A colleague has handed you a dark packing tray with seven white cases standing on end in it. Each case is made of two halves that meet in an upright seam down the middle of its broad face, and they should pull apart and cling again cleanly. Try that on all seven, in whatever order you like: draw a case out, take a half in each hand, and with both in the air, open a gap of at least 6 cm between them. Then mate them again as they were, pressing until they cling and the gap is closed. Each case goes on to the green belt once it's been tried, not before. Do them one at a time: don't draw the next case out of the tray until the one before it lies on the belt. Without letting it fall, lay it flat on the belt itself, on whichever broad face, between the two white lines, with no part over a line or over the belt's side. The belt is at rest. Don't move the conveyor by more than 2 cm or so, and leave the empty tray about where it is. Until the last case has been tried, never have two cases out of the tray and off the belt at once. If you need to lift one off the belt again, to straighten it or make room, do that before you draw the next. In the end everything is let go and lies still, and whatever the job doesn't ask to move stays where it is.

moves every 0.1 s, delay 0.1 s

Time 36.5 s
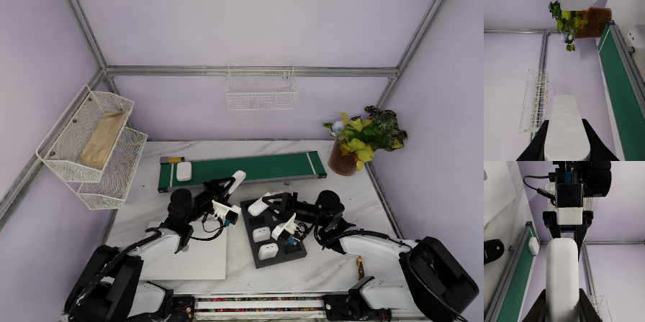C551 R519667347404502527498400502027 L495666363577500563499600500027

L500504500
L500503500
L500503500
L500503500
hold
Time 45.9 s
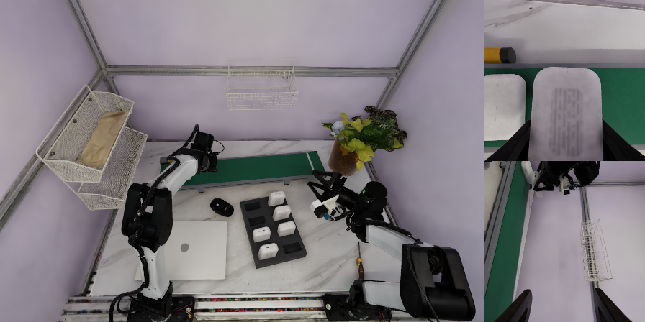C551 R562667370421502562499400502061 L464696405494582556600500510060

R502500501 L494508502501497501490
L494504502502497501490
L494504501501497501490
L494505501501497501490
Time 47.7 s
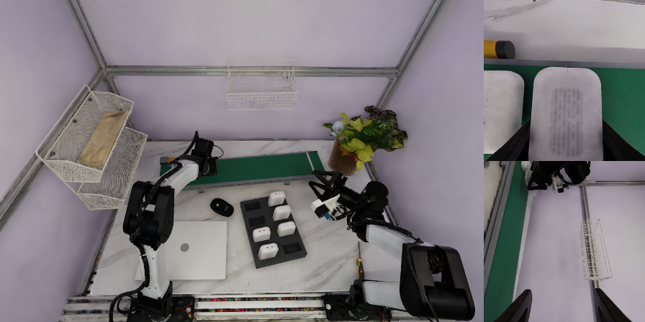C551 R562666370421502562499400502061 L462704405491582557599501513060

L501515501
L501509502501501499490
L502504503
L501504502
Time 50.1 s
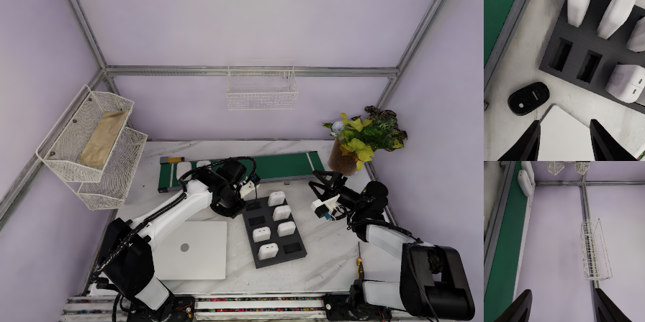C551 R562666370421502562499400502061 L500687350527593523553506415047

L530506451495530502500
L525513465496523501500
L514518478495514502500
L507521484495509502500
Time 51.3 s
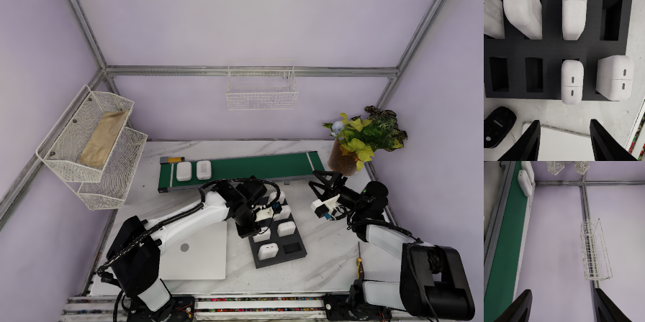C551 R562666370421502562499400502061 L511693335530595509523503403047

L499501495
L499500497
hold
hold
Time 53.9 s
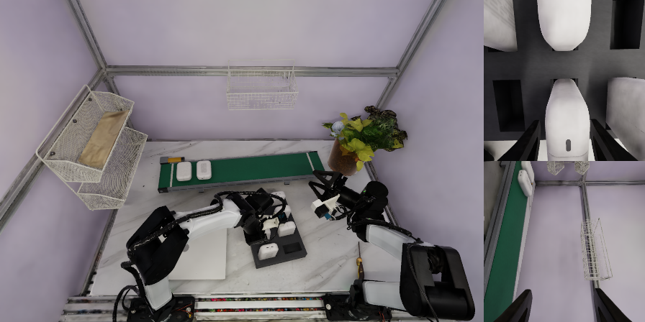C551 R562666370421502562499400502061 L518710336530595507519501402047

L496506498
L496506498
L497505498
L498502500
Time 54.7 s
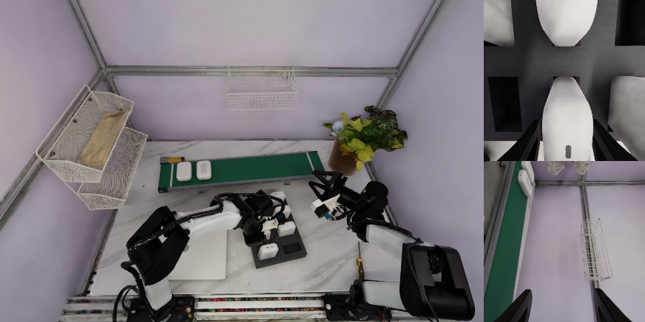C551 R562666370421502562499400502061 L517711335529595507521501402030

L500499500500500500481
L500499500500500500485
L498491498498500502485
L496483496497500503485
L495469497497500504490
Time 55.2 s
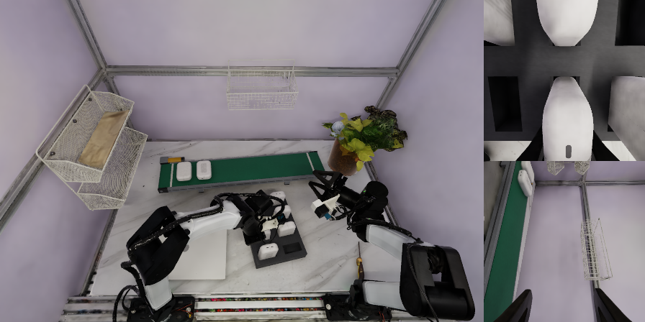C551 R562666370421502562499400502061 L517711335529595507521501402027

L494458497498500503490
R497500498500499500500 L499439504506502499490
R494500496499497500500 L503425511513504495490
R486500491499494500500 L505419518530511488490
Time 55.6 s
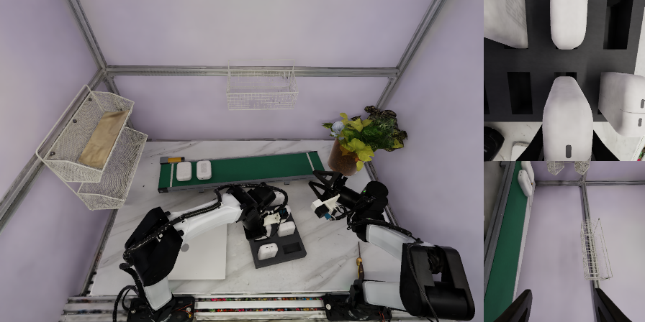C551 R562667370421502562499400502061 L517697337528596509521503402027

R480499487500491500500 L506421522542518483490
R468498479500487500500 L501437518549523483490
R461498474501484500500 L502448518553526483490
R456498469501482500500 L506455518556529482490
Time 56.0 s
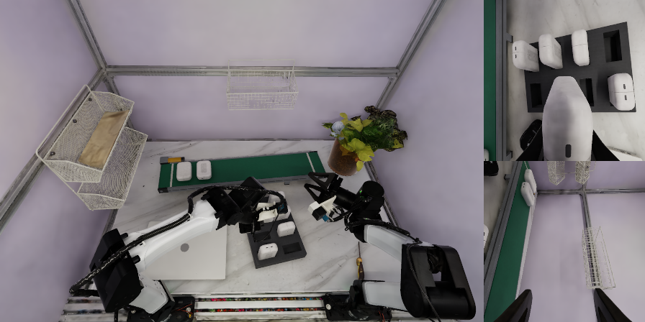C551 R555667367416502553499400503061 L515680339546581537506538408027

R455498467501481500500 L510453519558531480490
R459498469501482500500 L512446520562533478490
R463499471501484500500 L512439520564533475490
R470499477501487500500 L511437517564532476490
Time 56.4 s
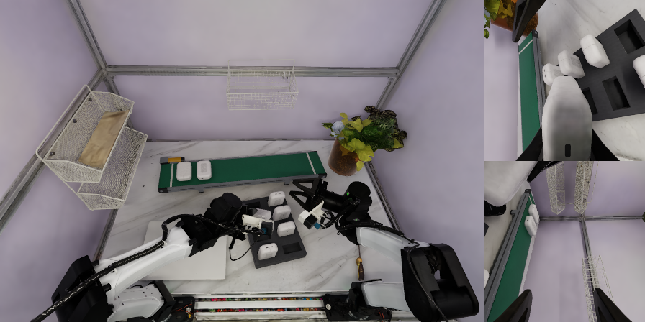C551 R541667358407502537499400503061 L512680342568553551490576435027

R475499481501489500500 L509435513564530477490
R482499486501492500500 L507437510558525479490
R487498490501494500500 L505443507552520482490
R492497494501496500500 L503456504538514488490
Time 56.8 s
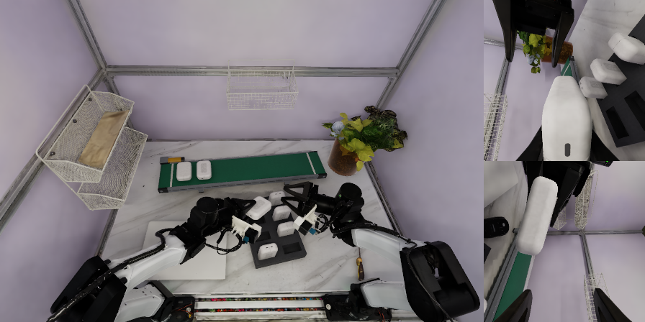C551 R535667354404502529498400503061 L512676347584522550492595471027

R494497496501497500500 L501467503527509492490
R495498496 L501472500519506494490
R496499496 L500479499514504496490
R496500496 L500483499510503497490
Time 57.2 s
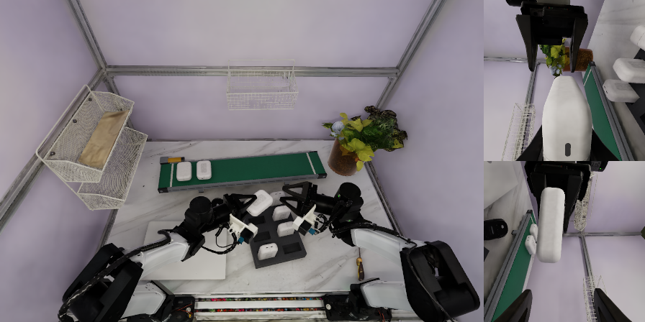C551 R535666354404502529499400503061 L512671349589508546496600492027

R496500496 L499485500508502497490
R496499496 L499487501507501497490
R498499498 L499487501506500497490
L499489501505500498490
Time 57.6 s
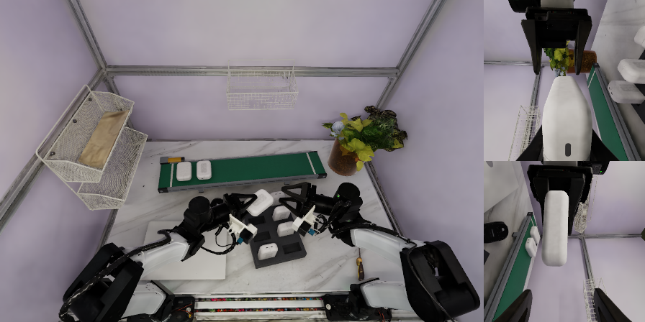C551 R534666353404502527499400503061 L512669349589505545497600496027

L499493501503500498490
L499495501
L500497500
hold
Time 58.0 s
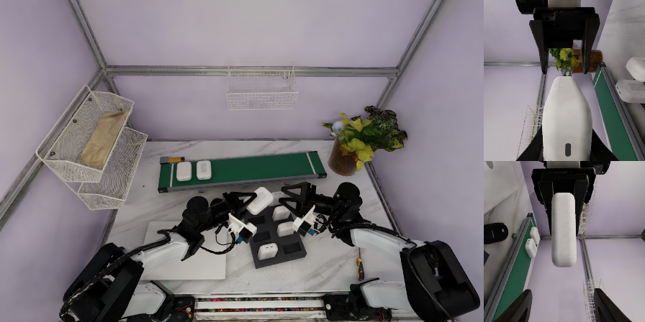C551 R534666353404502526499400503061 L512667349589501545499600500027

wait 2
R496500501501502500500
R491500503501504500500
R480500499500505501500
R473500498500506501500
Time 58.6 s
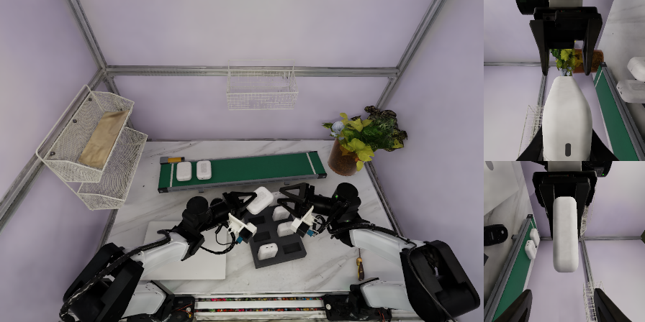C551 R531666352403502526498400502061 L512667349589501545499600500027

R472500495500505501500
R474500495500505500500
R481499496500505501492
R486499497500504501492
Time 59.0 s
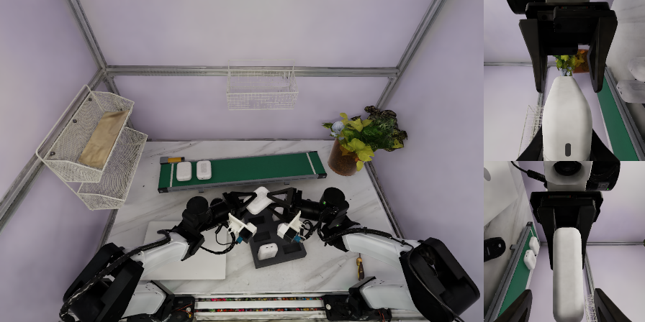C551 R520667347403503524498400502057 L512667349589501545499600500027

R494499501500504501489
R498499503500503501493
R501499504500503501462
R501499503500502501465
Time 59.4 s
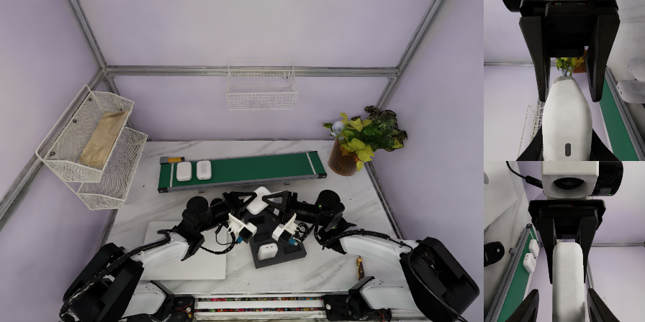C551 R518666346403502525498400502031 L512667349589501545499600499027

R501500503500502500482
R501501502500502500486
R501501502500502500486 L495498505501498500490
R501501502500502500486 L490498510501496500490
R501501502 L480498520501492500490
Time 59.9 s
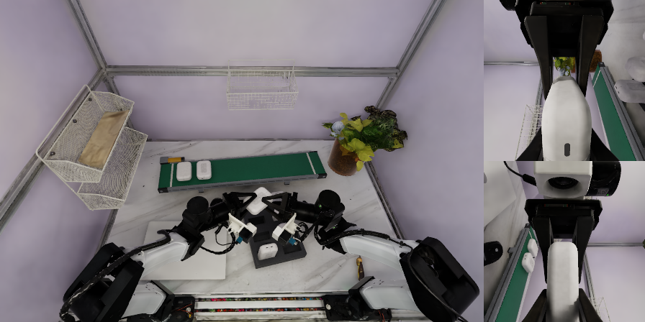C551 R518666346403502526498400502027 L512668349590502545499600499027

R501501502 L469498529501488500490
R502501502 L458498538501483500490
R502501501 L449498546501478500490
R502501501 L463498531501484500490
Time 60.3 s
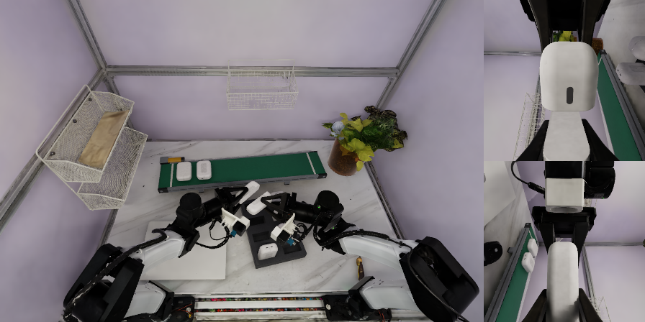C551 R518666346404502527498400502027 L503668357585502553499600498027

L477498518501490500490
L488498510501495500490
L492498506501497500490
R500501498 L496498504
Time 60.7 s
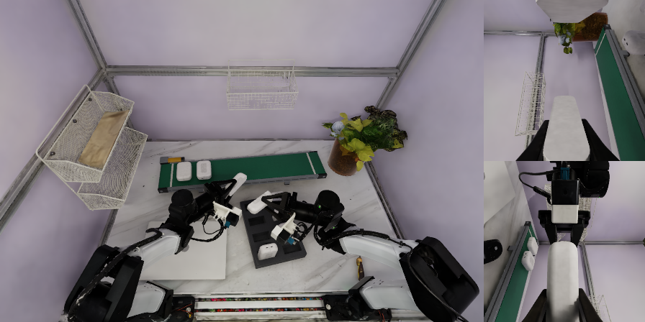C551 R518666347404502527498400502027 L496668363578502562499600498027

L497498503
L498498502
L498497502
L498498502
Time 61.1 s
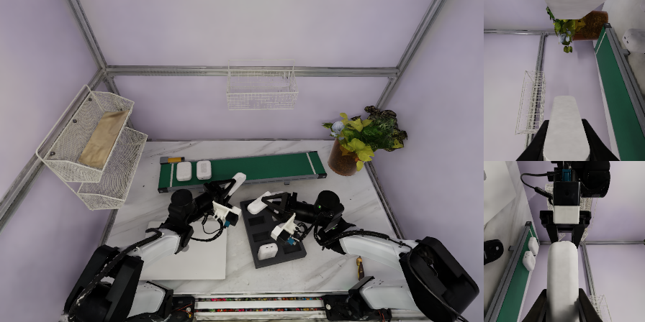C551 R518667347404502527498400502027 L495668363578502562499600498027

L498498502
L499498502
L500498501
hold
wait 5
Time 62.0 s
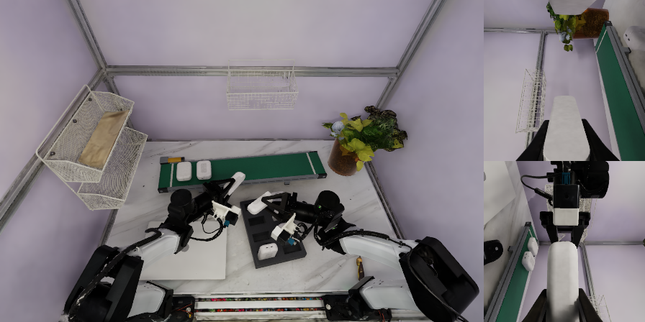C551 R518667346404502527498400502027 L495667363578502563499600499027

L506499496501502500490
L512499492501504500490
L522500484500508500490
L530500478500511500490
L532501475500512500490
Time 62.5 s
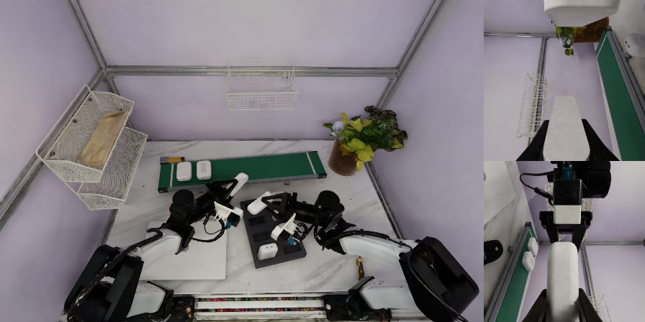C551 R518667346404502527498400502027 L499667361580501560499600499027

L530501475500511500490
L524501479500509500490
L519501483500508501490
L513501487500506501490
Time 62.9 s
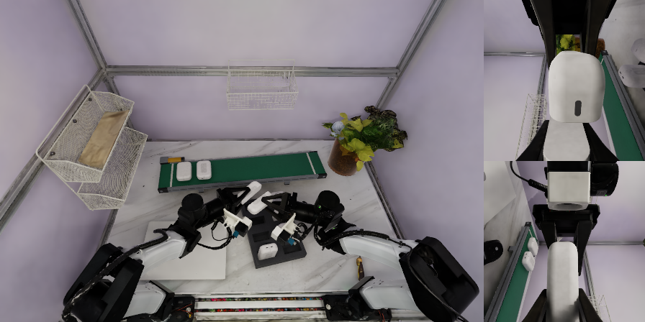C551 R518667346404502527498400502027 L508667353587501549499600500027

L512501488500505501490
R501500502500502500490 L516502482500508501490
R501500504500503500490 L520503475500511501490
R502501507499504500490 L523502470500514500490
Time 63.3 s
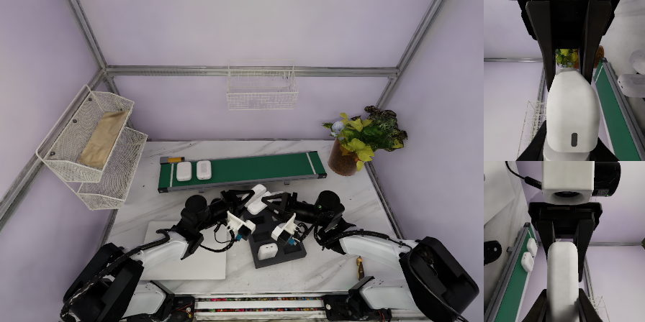C551 R518666346404501527499400500027 L511667351588501547499600499027

R502503508498505499490 L527501464500517500490
R501503508498505499490 L528501460500519500490
R501502509498506499490 L527501459500520500490
R501502510498507499490 L526500460500520500490
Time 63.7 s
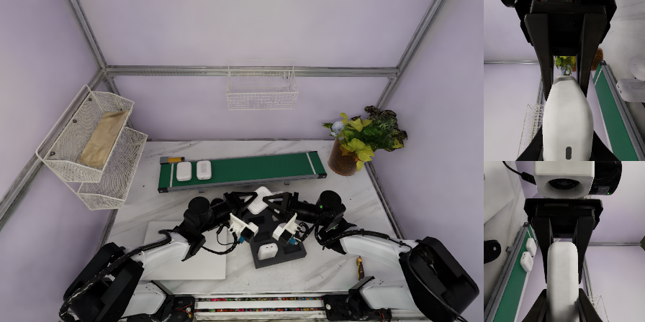C551 R519666346403501526499400500027 L513667349588502547498600500027

R500502510498507499490 L525500460500520500490
R500502510498507499490 L524500461500520500490
R499502510498507499490 L524500461500520500490
R499502510498507499490 L524500461500521500490
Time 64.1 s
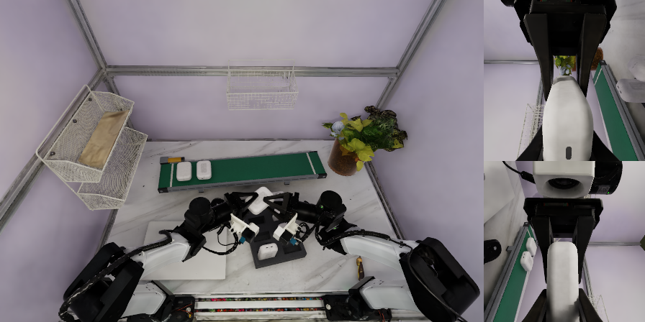C551 R519666346403501526499400500027 L513667349588502547498600500027

R499502510498507499490 L524500461500521500490
R499502510498507499490 L524500461500521500490
R499502510498507499490 L524500461500521500490
R498502506498504499490 L511500479500512500490
R496502501498501499490 L498500497500504500490
R496502501 L496500500500503500540
R497502501 L493500503500501500540
R497501502 L496502502499501500540
R497500501 L498505501498500501527
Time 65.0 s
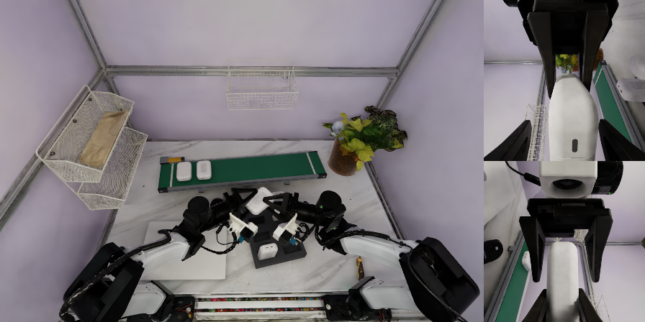C551 R519667346404502526499400501027 L512667350588501547498600500068

R497499501 L498512501490495502520
R497499501 L496518503483490503508
R497498501 L494519502471482501500
R498497501 L494516499462476499500
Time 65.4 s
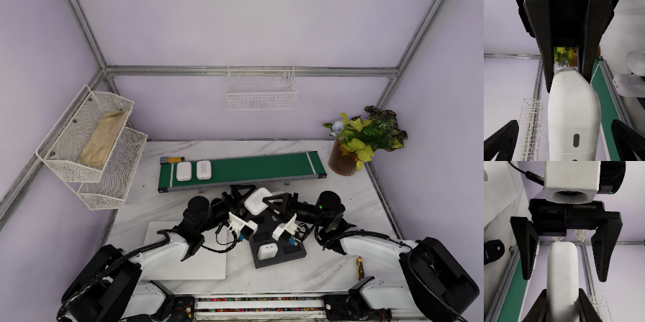C551 R519667346404503527498400503027 L511668351585507553498600490091

R499497502 L493516497452470497500
R499496502 L489520497445465496500
R499496501 L488529494438463497500
R499497500 L488535490434463497500
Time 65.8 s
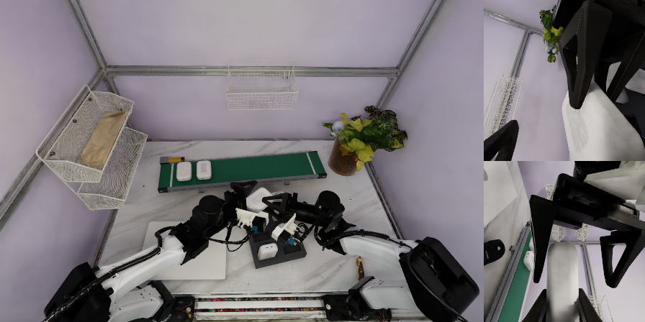C551 R519667347404502527498400502027 L514664349571526566513586451091

L488535485432464497500
L487535483431463497500
L485535480434465498500
L484534476438466499500
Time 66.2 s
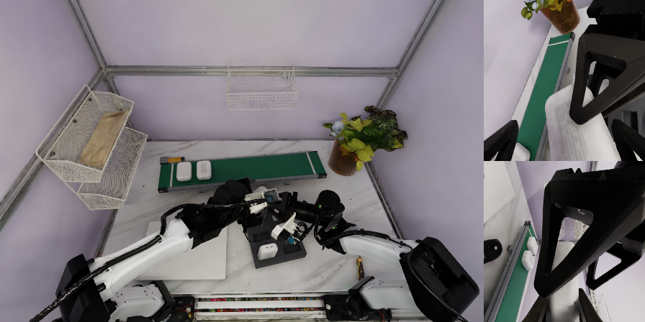C551 R519666347404502528499400502027 L515663348557555561537549421092

L486531478449472499500
L490525481458477498500
L491519487471484499500
L493513492481489499500
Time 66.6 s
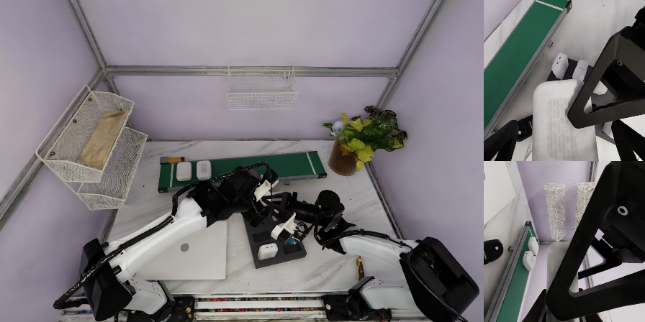C551 R518667347404502527498400503027 L515666346546576546560512421092

L494511492488494500500
L495511492491497501500
L496510493493498502500
L496510494494499503500
